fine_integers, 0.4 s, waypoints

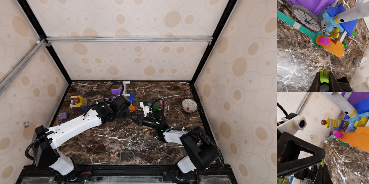R 277 -16 182, 34 94 -8, 51 -25 -83, 2. L 290 9 196, 50 -25 -83, 51 -68 52, 15. Camera -109 -58 888, 64 -1 -77, 0 -100 1
27714,-1650,18188,-16853,-2122,-7123,193,29049,945,19601,24813,9253,5519,1502

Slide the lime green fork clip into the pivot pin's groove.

27687,-1764,18190,-16927,-2167,-7135,0,29060,952,19602,24820,9236,5508,2668
